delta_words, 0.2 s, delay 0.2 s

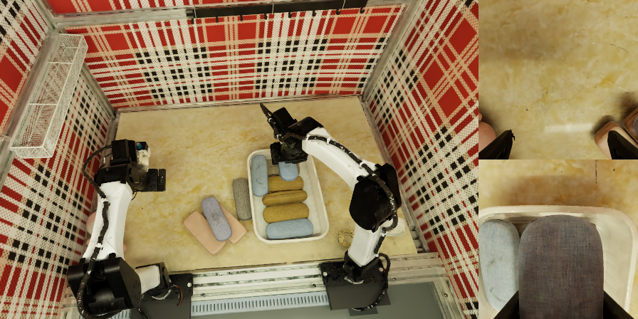R 142 831 493, -1 96 27, 100 -2 9, 61. L -307 801 393, 0 92 40, 100 -1 2, 89. Camera 977, -2 86 51, 100 2 0

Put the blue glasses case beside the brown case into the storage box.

R right 24 up 5 away 1 tipaway 1 ccw 1 tipleft 3 close 41 L right 0
